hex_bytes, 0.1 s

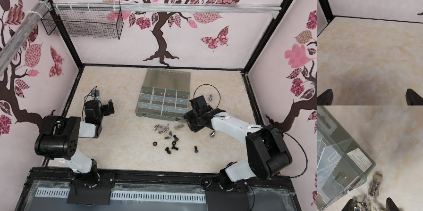R 157 822 446, -26 88 39, 47 47 -74, 37. L -307 804 556, -8 39 92, 100 -1 9, 88. Camera 897, 0 83 55, 100 0 0

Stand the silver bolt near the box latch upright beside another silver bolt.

78881984B7CE835836922800800800800800800000
